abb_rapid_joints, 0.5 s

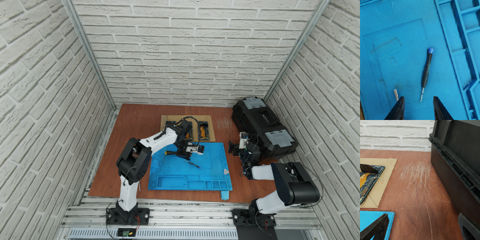R joints 4 89 19 48 3 -2, 382 -296 89, 93 -1 -37, 1 -100 6, 94. L joints -36 113 86 -51 23 67, 291 5 82, -9 -43 -90, -96 26 -3, 39. Camera -123 71 894, 64 -1 -77, 1 -100 2
T_ROB_R: MoveAbsJ [3.5,88.7,19.5,47.9,3.1,-2.0], vmax, fine, tool0;
T_ROB_R: g_MoveTo 94.0;
T_ROB_L: MoveAbsJ [-36.4,112.7,85.7,-51.5,23.2,66.8], vmax, fine, tool0;
T_ROB_L: g_MoveTo 39.0;

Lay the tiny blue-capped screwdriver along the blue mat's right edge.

T_ROB_L: MoveAbsJ [-39.1,117.8,91.2,-57.4,21.5,71.9], vmax, fine, tool0;
T_ROB_L: g_MoveTo 38.0;
